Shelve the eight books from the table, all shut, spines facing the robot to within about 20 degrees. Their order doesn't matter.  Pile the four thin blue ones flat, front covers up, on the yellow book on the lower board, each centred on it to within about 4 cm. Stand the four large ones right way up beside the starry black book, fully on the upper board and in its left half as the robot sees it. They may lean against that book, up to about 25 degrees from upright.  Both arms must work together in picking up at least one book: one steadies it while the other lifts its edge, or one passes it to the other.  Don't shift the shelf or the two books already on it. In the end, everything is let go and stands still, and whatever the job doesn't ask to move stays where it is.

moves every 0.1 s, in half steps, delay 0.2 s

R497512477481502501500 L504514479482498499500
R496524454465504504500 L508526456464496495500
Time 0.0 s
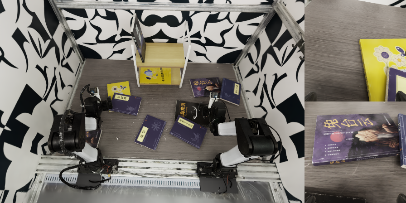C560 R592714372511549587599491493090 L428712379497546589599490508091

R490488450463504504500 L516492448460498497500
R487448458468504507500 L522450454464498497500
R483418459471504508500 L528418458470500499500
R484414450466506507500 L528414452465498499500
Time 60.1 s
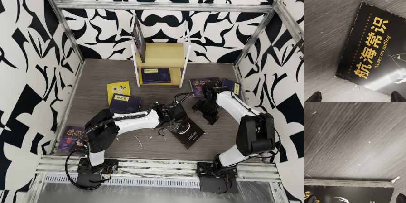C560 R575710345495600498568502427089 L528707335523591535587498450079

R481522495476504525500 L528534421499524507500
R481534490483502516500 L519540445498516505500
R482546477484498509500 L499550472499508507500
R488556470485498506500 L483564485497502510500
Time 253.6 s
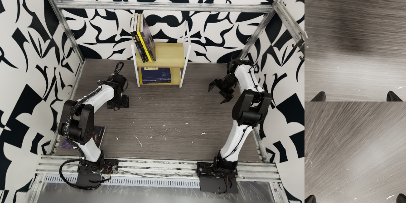C560 R597702374480598494565509425090 L457713363501599514600498508070

L496486512507496506500
L497486514506496504500
L500488511505498502500
L501492508
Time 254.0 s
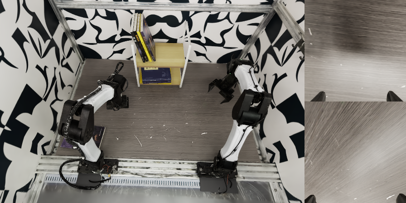C560 R597702374480598494565509425090 L456713364498599515600500510070

L501496502
L503498501
hold
L488496498497538508500
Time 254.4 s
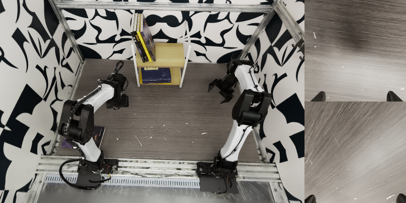C560 R597702374480598494565509425090 L456712364498599516599501510070

L471492497492576516500
L449488501488606524507
L432488508485620528507
L420492511482628529510
L419498509478632531507
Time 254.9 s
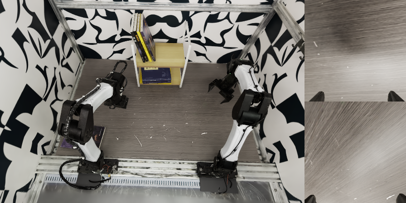C560 R597702374480598494565509425090 L451709365496599514596508472077

L421508506472636531508
L424518503467636531505
L424520503464636528500
L422520506463636526500
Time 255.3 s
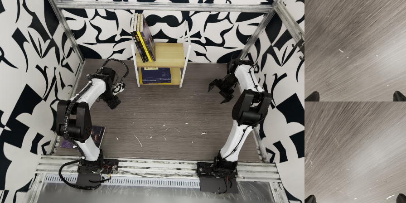C560 R597702374480598494565509425090 L441707368490599512567515428086

L431524511466620523500
L441528515469606519500
L457542511477572512500
L468552507485544506500
